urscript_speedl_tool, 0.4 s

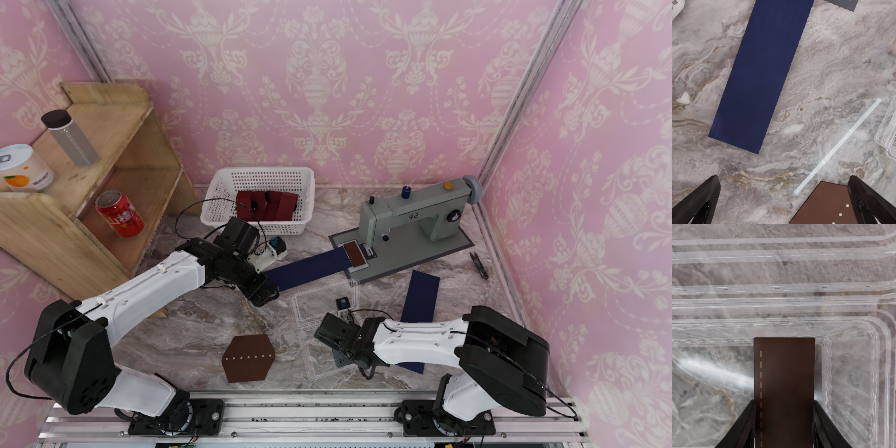R 34 839 284, -10 93 36, 96 0 26, 40. L -185 735 409, 31 91 26, 66 -1 -75, 94. Camera 867, 0 77 63, 100 0 0

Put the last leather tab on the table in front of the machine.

speedl(in_tool([0.030, 0.006, -0.116, 0.00, 0.00, 0.02]), a=5) # right
rq_move(159) # right
speedl(in_tool([0.000, 0.000, 0.000, 0.00, 0.00, 0.00]), a=5) # left
rq_move(0) # left
